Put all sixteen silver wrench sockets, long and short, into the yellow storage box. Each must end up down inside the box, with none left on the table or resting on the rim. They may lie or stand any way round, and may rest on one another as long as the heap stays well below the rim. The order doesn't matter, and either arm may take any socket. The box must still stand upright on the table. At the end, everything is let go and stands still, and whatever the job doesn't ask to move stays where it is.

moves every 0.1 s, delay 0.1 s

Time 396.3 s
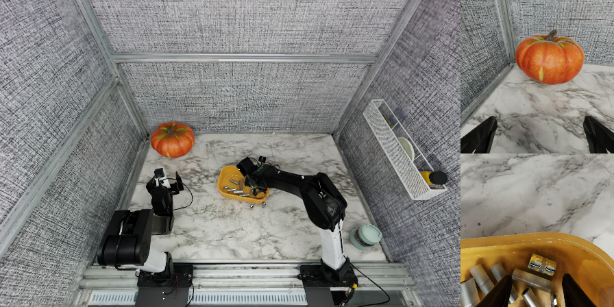C552 R540711374516585550596499471052 L435687368477518596597501523093

hold
R497492500
R495484499
R491470494
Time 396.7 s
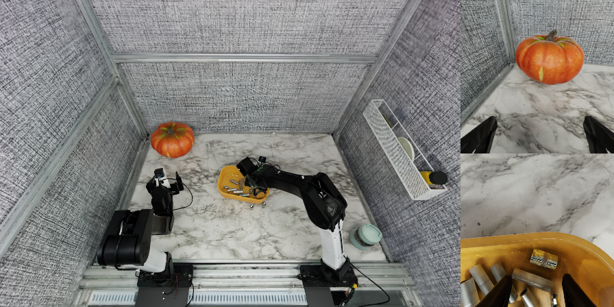C552 R540710374516586549596498471052 L435687368477518596597501523093

R488457489
R487450474501499500500
R484444460
R485450453501498501500
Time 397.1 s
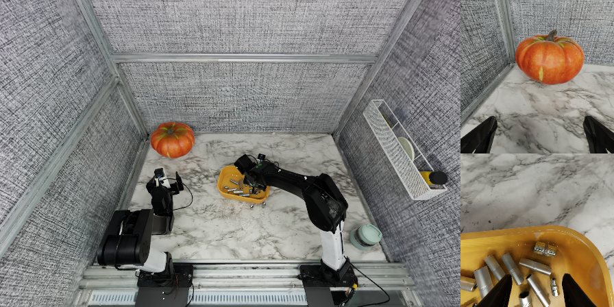C552 R538703370517586549595497470052 L435687368477518596597501523093

R488458453
R493470457500500501500
R497484456
R498494453499500499500
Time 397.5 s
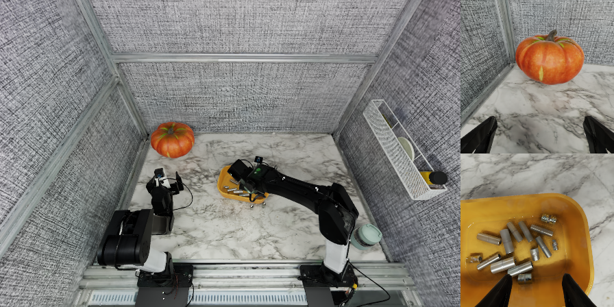C552 R532692358514585550596500473052 L435687368477518596597501523093

R500498458
R499506465
R500513472501500501500
R501510481
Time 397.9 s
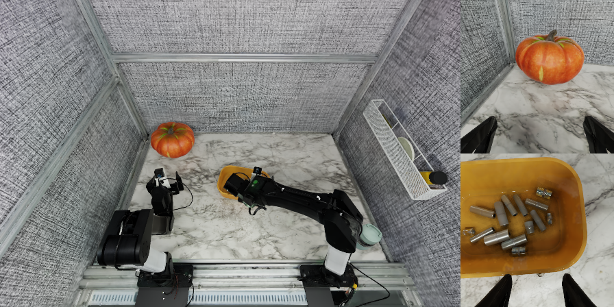C552 R531695345516586549597497474052 L435687368477518596597501523093

R498512489503500502500
R495510496504500504500
R496513497503499504500
R496511497502499503500
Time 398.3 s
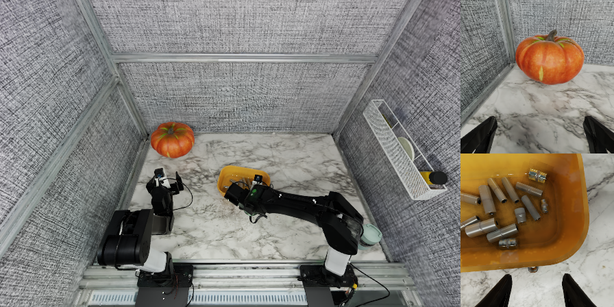C552 R533701342517586549596496474052 L435687368477518596597501523093

R494509499502499503500
R494508500502499502500
R496509499
R498510499
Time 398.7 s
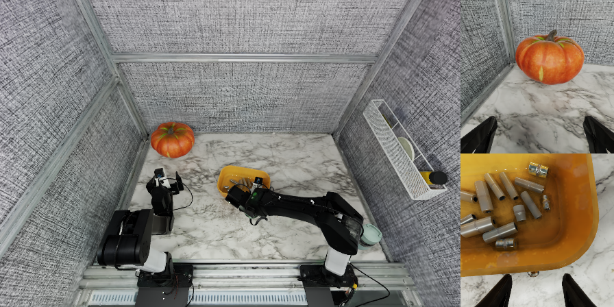C552 R532704342515585550596499474052 L435687368477518596597501523093

R499512499
R500512499
R500512500
R500508500
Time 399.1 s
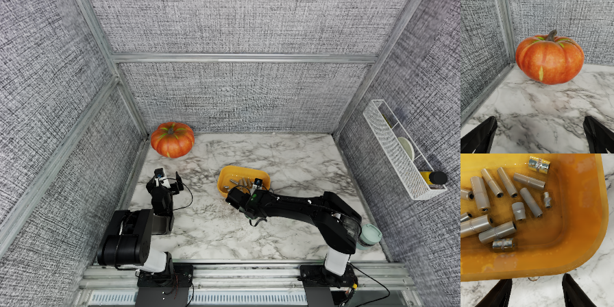C552 R532707342515585550596499474052 L435687368477518596597501523093

R500506499
R500504498
R501503498
R502503498
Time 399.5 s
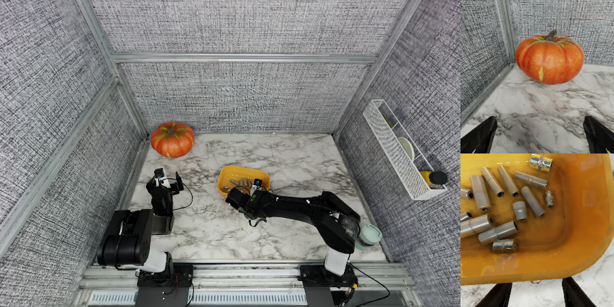C552 R532708342514585551596500474052 L435687368477518596597501523093

R502503498
R502503498
R501503498
R501501499
hold
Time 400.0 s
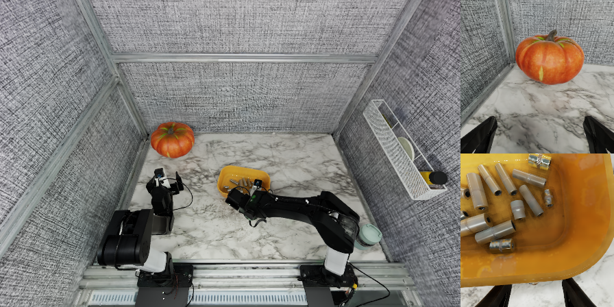C552 R532709342515585550596499474052 L435687368477518596597501523093

hold
hold
R499505499500499501479
R499509499500499501479
R499509500500499501489
